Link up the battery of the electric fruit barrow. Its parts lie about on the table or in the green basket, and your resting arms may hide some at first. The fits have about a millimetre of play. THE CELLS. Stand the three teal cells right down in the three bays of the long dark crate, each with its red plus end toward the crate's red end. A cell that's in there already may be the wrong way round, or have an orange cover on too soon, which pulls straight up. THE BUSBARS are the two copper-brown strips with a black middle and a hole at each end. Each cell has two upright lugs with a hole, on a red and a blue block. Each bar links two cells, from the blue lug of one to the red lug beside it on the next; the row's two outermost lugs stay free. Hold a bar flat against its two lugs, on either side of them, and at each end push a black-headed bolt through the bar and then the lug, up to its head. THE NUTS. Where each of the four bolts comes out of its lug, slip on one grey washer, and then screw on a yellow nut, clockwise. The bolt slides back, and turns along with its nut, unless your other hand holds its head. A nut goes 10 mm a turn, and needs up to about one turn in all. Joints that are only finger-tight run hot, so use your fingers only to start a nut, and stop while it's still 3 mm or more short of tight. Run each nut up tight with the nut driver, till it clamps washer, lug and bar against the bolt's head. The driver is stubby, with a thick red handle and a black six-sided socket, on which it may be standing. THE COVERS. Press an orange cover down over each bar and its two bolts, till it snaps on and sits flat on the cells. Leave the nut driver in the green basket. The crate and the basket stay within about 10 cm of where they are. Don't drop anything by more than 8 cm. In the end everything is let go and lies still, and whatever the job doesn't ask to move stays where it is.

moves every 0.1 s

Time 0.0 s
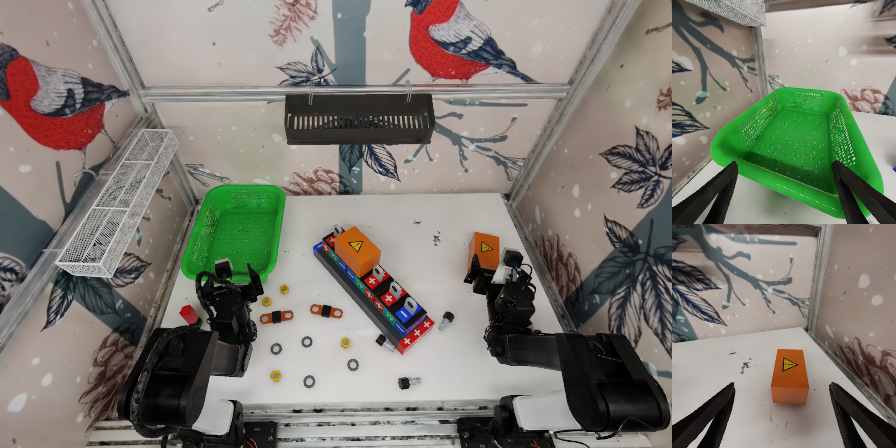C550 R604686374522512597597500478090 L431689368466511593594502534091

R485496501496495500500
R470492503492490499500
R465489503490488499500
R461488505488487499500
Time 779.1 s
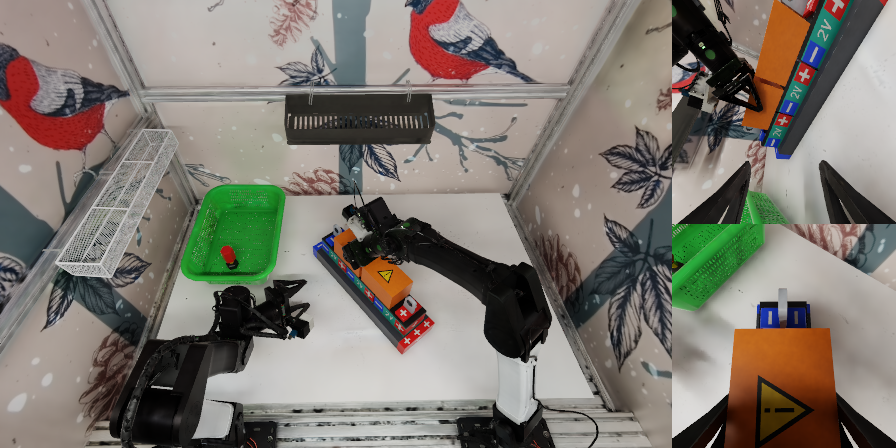C550 R514690384465582546579500562072 L482694353577523560506590457066

R500500500500500500490
hold
R500501500
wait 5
R500501500500500500517
R500501500500500500517
R500501500500500500516
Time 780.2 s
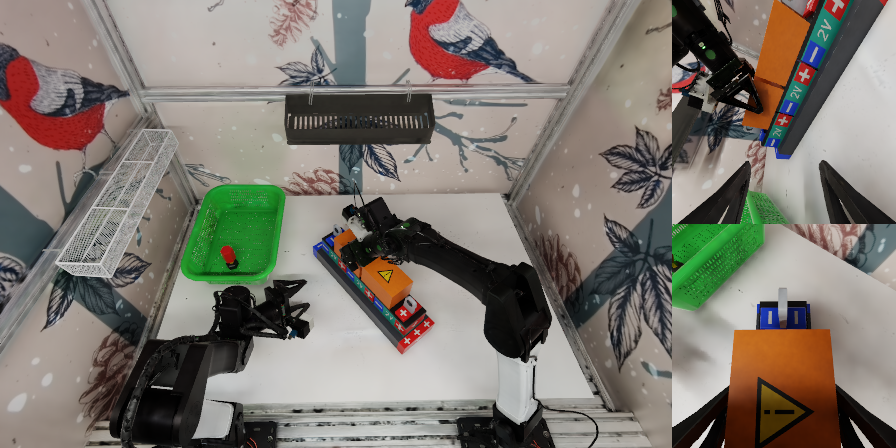C550 R514690384465582545579500562087 L482694353577523560506590457066

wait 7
R503492496
R506483492
R509475489
R511465486
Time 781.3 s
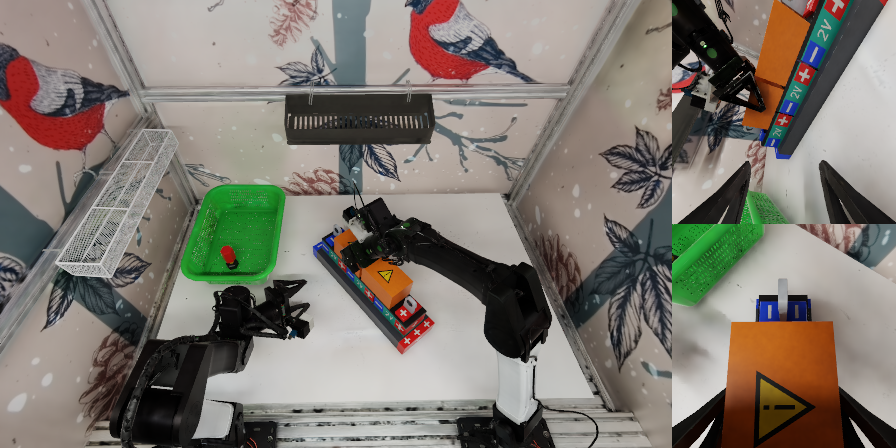C550 R515691382466583543579500562088 L482694353577523560506590457066

R509464489
R506467493503500502500
R503474497503500502500
R502479498503500502500
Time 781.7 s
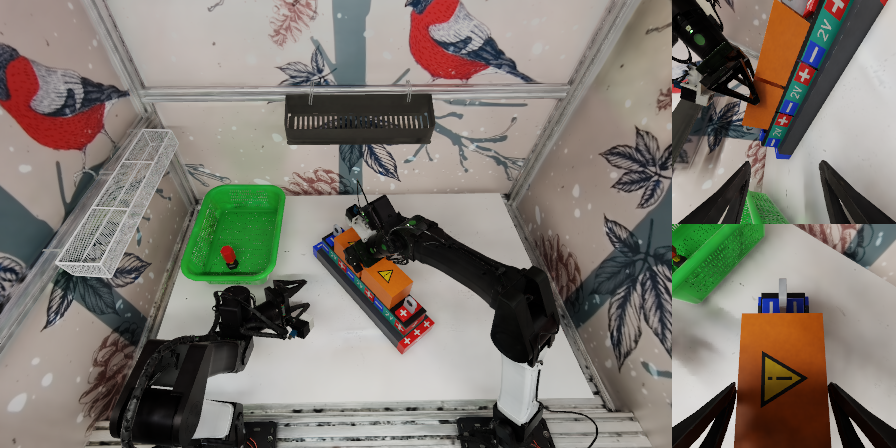C550 R516687380466584543579500562088 L482694353577523560506590457066

R501479499503500502500
R500479499503500503500
R500480500503500503500
R500484500503500502500
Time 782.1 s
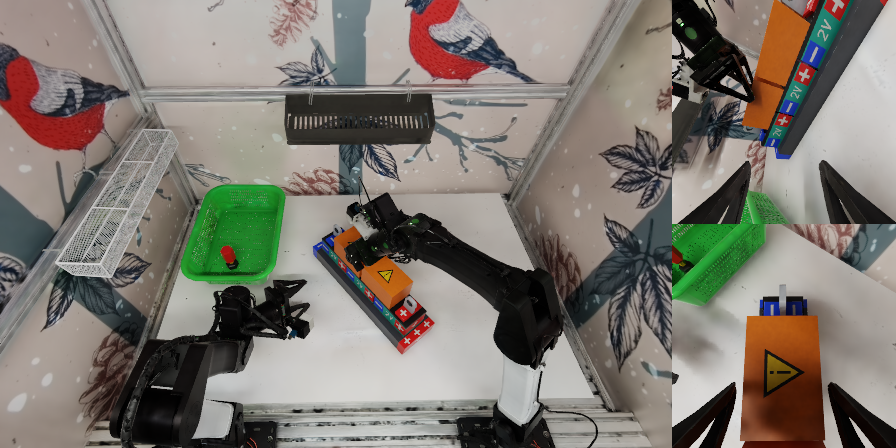C550 R517683380465583544579500562088 L482694353577523560506590457066

R500491500
hold
R500503500
R500504500
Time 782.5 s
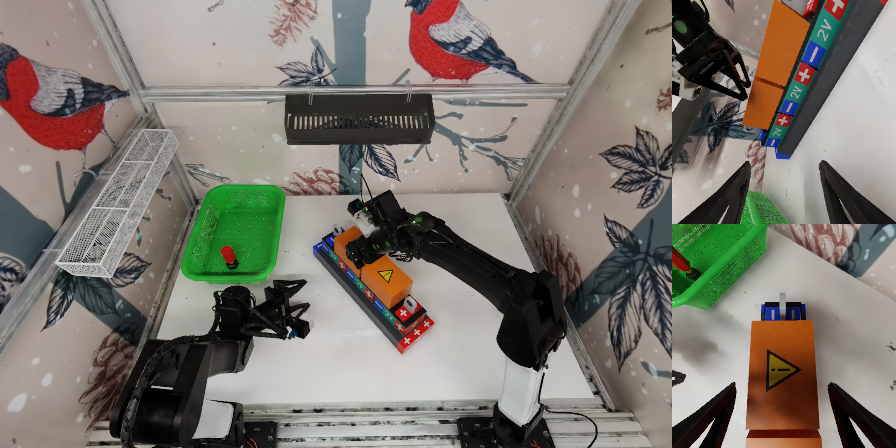C550 R517681380464582546579500562088 L482694353577523560506590457066

R500503500
R500503501
R500503501
R499503501
R499503500
R500503501
R500503501
R500503501
R499503500
R500503501
R500503501
R500503501
R499503500
R505495492
R512487484
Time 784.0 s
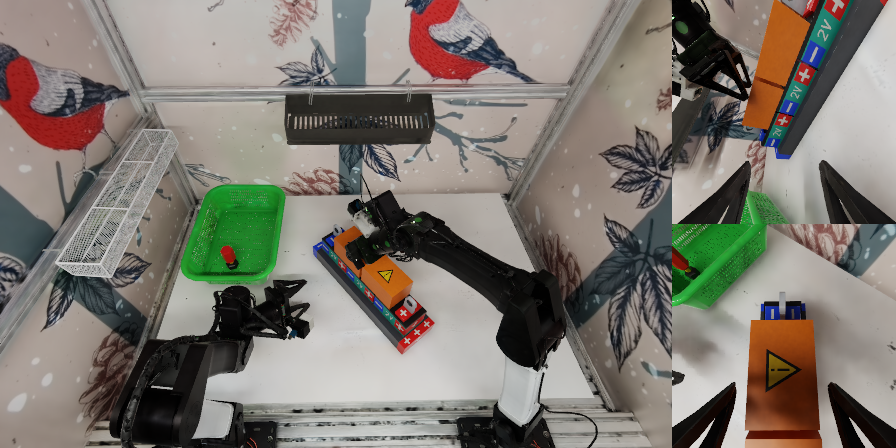C550 R517682380465582545579500562088 L482694353577523560506590457066

R518480477
R523473470
R518474476
R513484484
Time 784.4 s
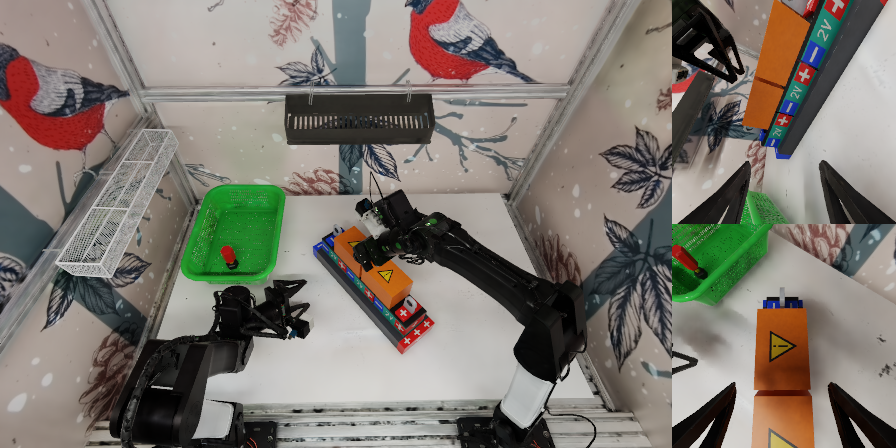C550 R521675374464581546579500562088 L482694353577523560506590457066

R508496490
R506504492
R506503492
R506503493
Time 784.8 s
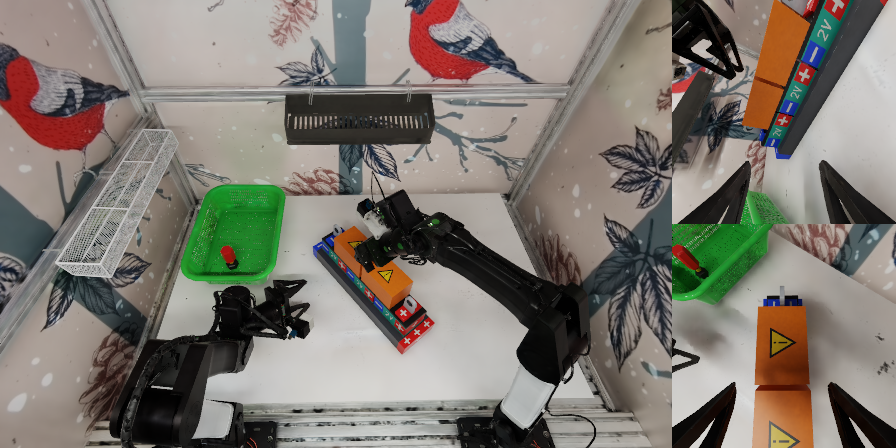C550 R522675373465582545579500562088 L482694353577523560506590457066

R505500494
R502495496
R501493498
R501495500
